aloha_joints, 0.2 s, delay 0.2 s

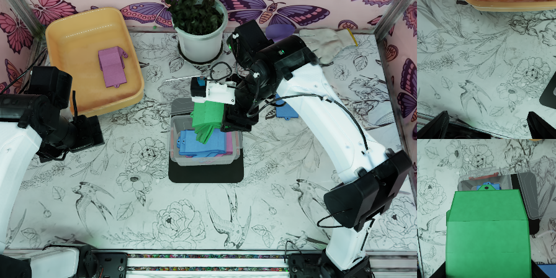R joints 32 114 118 -81 -19 -51, 328 -38 215, 0 40 -92, 100 -8 -4, 64. L joints -2 82 74 -74 -4 -22, 269 305 174, 15 5 -99, 34 -94 0, 91. Camera 5 5 864, 38 0 -93, 0 -100 1
[-0.038, 1.429, 1.298, -1.296, -0.074, -0.384, 1.00, 0.556, 1.997, 2.061, -1.418, -0.339, -0.896, 0.70]

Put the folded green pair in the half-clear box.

[-0.038, 1.429, 1.298, -1.296, -0.074, -0.383, 1.00, 0.586, 2.063, 2.163, -1.417, -0.390, -0.957, 0.55]
